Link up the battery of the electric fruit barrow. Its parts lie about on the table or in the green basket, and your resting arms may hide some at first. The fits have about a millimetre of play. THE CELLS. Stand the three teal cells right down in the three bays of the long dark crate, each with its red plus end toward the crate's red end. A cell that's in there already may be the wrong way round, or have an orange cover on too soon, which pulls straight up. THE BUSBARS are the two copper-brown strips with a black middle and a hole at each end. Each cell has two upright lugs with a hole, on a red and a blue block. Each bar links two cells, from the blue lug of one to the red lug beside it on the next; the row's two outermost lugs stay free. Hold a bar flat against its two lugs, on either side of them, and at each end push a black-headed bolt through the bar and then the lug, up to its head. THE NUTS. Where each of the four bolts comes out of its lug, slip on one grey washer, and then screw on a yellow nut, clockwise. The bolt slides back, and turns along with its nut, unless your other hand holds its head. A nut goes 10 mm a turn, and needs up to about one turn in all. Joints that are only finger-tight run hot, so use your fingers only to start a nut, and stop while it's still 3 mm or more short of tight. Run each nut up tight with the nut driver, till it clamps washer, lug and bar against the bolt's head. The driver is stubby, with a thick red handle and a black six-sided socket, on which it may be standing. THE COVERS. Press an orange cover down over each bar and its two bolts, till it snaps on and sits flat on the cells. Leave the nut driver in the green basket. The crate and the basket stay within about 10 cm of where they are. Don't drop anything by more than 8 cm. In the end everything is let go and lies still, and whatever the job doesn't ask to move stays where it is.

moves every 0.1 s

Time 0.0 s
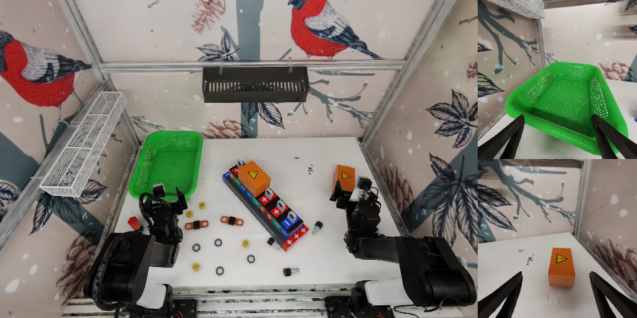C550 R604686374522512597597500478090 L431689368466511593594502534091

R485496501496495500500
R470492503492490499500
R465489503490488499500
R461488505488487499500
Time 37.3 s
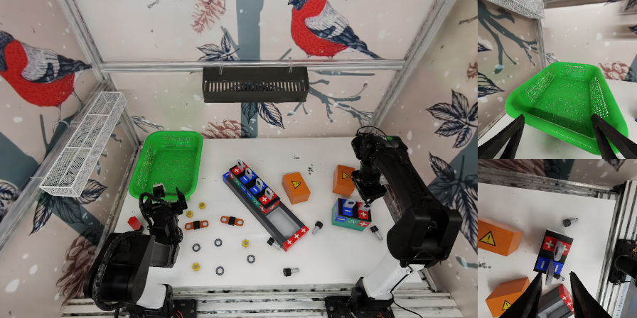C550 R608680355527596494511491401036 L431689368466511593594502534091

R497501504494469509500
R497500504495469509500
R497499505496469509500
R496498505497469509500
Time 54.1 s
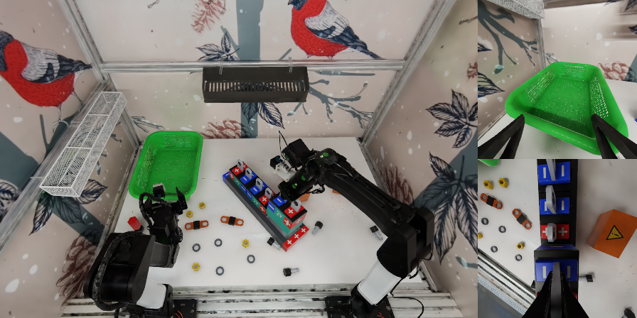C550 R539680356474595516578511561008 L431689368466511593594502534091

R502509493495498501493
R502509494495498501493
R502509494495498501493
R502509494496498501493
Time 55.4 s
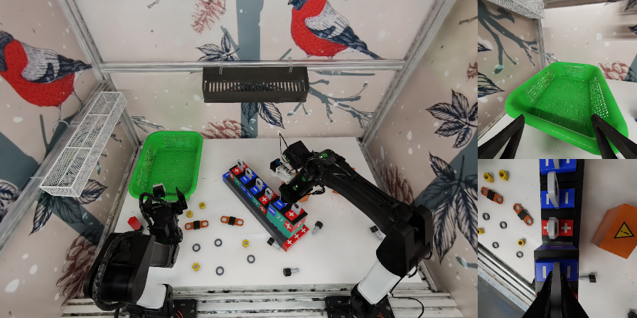C550 R539683355473596511577515562008 L431689368466511593594502534091

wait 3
R500502501501501500493
R500506502501502500493
R500506505
R501506507502501501493
R501504511
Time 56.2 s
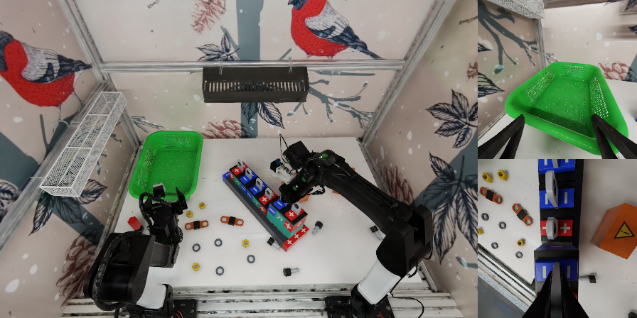C550 R539683355473595512578515561008 L431689368466511593594502534091

R501505513
R500505512
R498504511
R498501509
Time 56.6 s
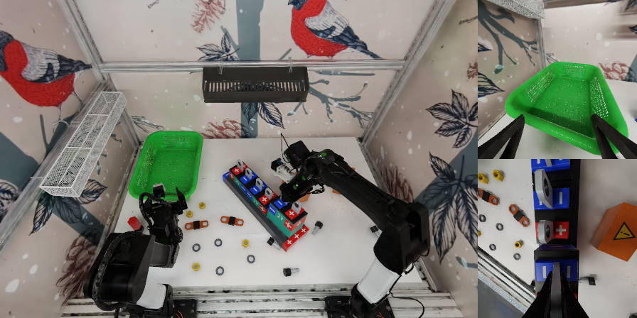C550 R540686357473596510578516561008 L431689368466511593594502534091

R499499509
R499498509503500500493
R499500509503500500493
R499503508503500500493
R499507508503500500493
R499510508503500500493
R499514508503500500493
R499514508503500500493
R499514508503500500493
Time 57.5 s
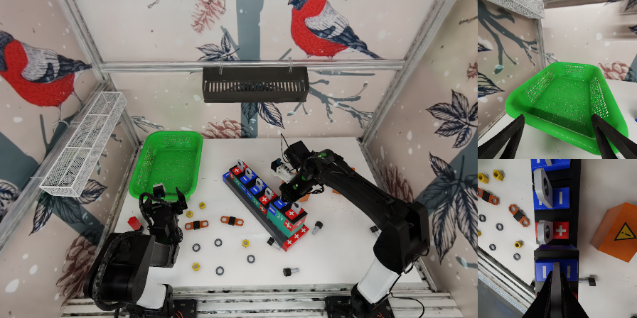C550 R540686357472596510578516561008 L431689368466511593594502534091

R497514506505500499493
R496515504506500498493
R496515503507500497493
R497516503508501495493
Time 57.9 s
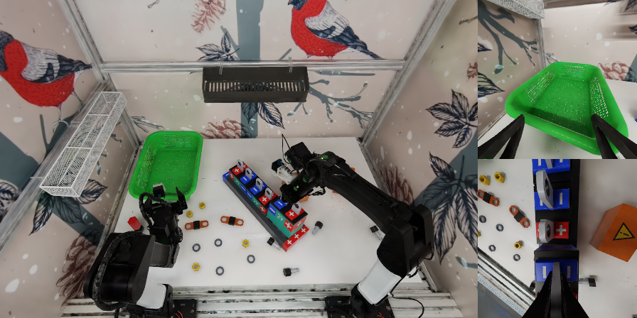C550 R540686356472595514578515561008 L431689368466511593594502534091

R496517503508501495493
R497518502508501495493
R497518502508501495493
R498519502507501495493
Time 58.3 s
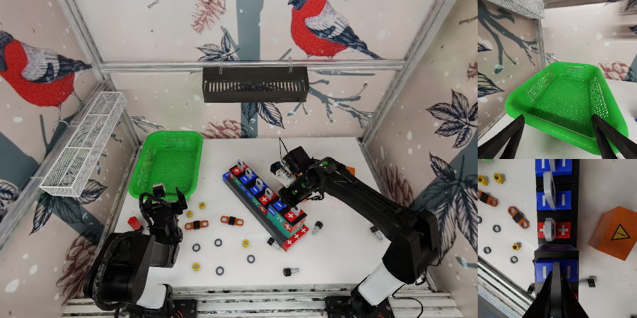C550 R539685355473594520578509562008 L431689368466511593594502534091

R498521501507501495493
R498523501507502495493
R498526500505502495493
R499528500503502495493
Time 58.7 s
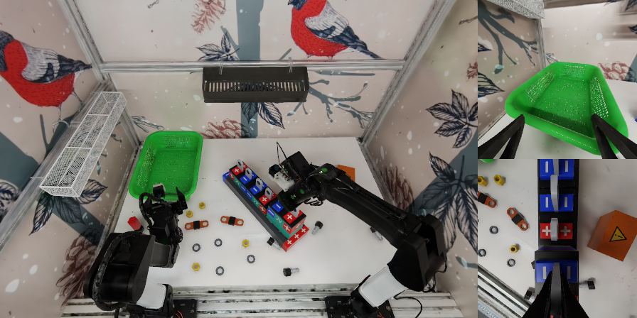C550 R538686354474593527578504562008 L431689368466511593594502534091

R500530500502502495493
R500532498501501495493
R501533495500501494493
R503531494498501494493
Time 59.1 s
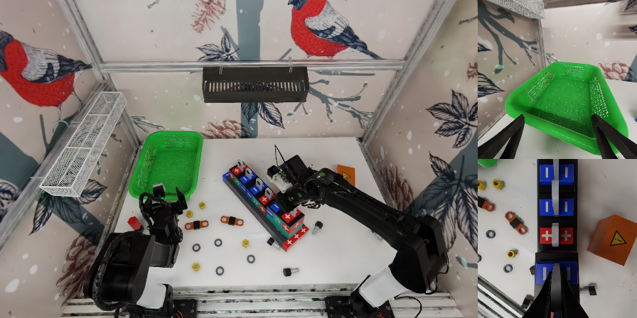C550 R536688355474591531578501562008 L431689368466511593594502534091

R505529493497501494493
R506528492496502494493
R507528492495501494493
R507528492495501494493
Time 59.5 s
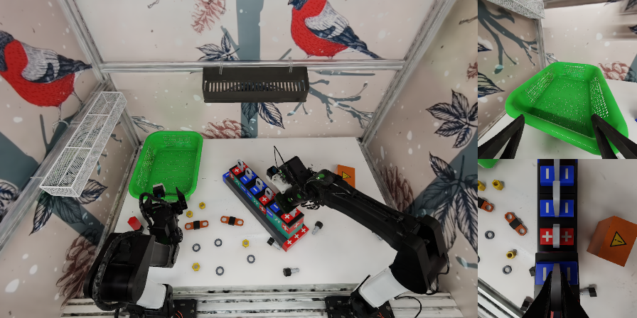C550 R536688355474591532578500562008 L431689368466511593594502534091

R507528492495502494493
R506528492495501494493
R507528492495501494493
R507528492495502494493
R507523492495502494493
R507517491494502493493
R507512491494502493493
R508506491494502493493
R508500491494502493493
R508494491495502493493
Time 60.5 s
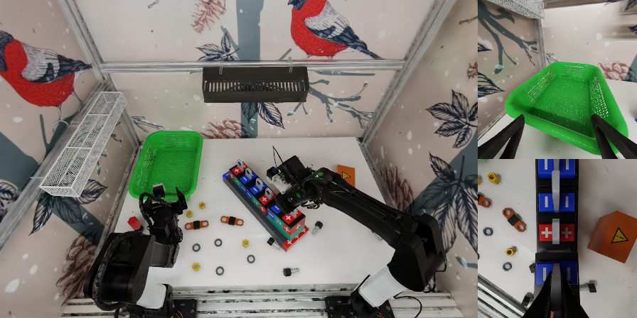C550 R537688353478593528578501562008 L431689368466511593594502534091

R506488494497502495493
R501482499500501497493
R499479502
R499479502
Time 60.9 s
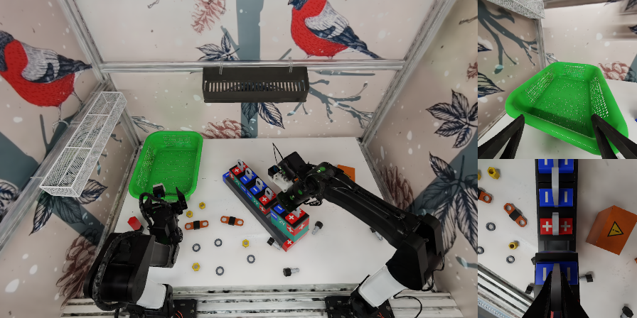C550 R538684352480595525579501562008 L431689368466511593594502534091

R499487501501501497493
R500493501501501497493
R500498501501501497493
hold
